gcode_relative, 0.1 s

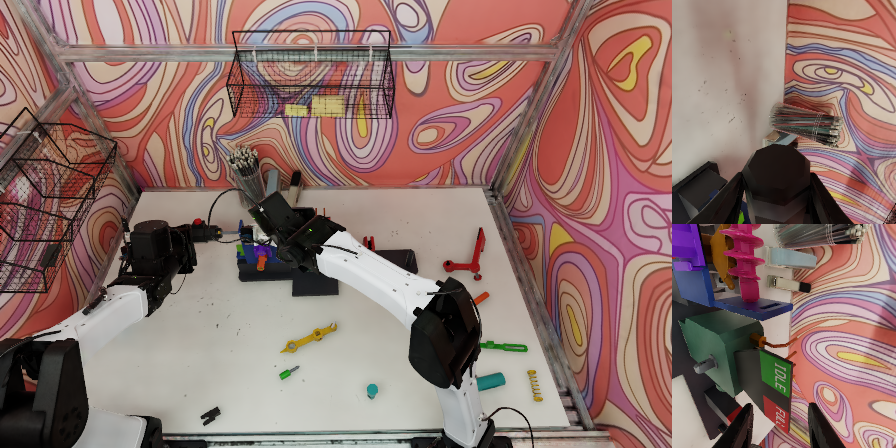R 413 16 231, 80 1 -60, 60 2 80, 39. L 433 293 164, 88 3 -47, 47 2 88, 45. Camera -129 -56 880, 64 0 -77, -1 -100 0

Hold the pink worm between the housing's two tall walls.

T1 G91 G1 X0.0 Y0.0 Z0.0 A0.0 B0.0 C0.0 S38.2
T2 G91 G1 X0.6 Y-2.6 Z1.2 A0.0 B2.4 C0.0 S31.0
